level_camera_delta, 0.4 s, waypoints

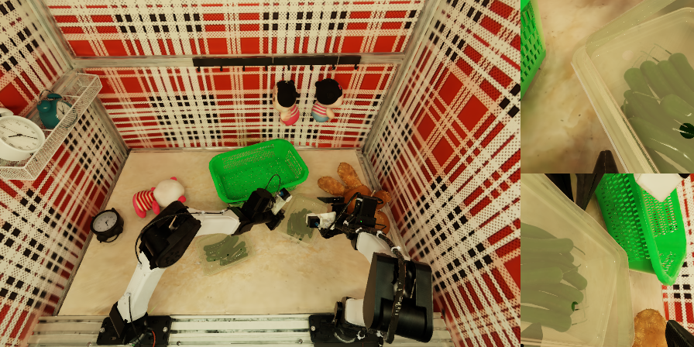R 205 768 465, -51 53 67, 8 -75 66, 92. L 78 836 502, 66 60 45, 56 0 -83, 0. Camera 877, -1 77 64, 100 1 0

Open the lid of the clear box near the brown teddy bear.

R501501499500501500499 L499500500500500501500
